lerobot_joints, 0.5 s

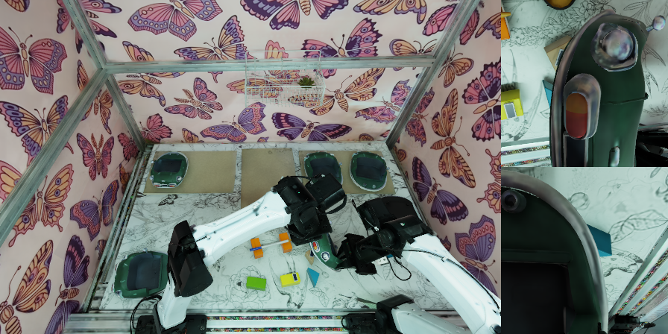R joints 17 60 45 -67 -28 104, 141 -179 128, -1 49 -87, -100 -7 -3, 19. L joints -63 114 116 -73 7 -72, 188 -103 203, 4 -34 -94, 14 -93 34, 0. Camera -116 61 883, 63 1 -77, -1 -100 -2
{"right_j1.pos": 16.7, "right_j2.pos": 59.7, "right_j3.pos": 45.2, "right_j4.pos": -67.1, "right_j5.pos": -27.8, "right_j6.pos": 103.9, "right_grip.pos": 20, "left_j1.pos": -62.9, "left_j2.pos": 114.5, "left_j3.pos": 115.9, "left_j4.pos": -73.2, "left_j5.pos": 7.0, "left_j6.pos": -72.0, "left_grip.pos": 0}

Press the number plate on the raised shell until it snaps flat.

{"right_j1.pos": 16.5, "right_j2.pos": 60.1, "right_j3.pos": 45.2, "right_j4.pos": -68.4, "right_j5.pos": -25.6, "right_j6.pos": 104.1, "right_grip.pos": 0, "left_j1.pos": -61.7, "left_j2.pos": 112.8, "left_j3.pos": 120.0, "left_j4.pos": -78.7, "left_j5.pos": 7.6, "left_j6.pos": -70.8, "left_grip.pos": 0}
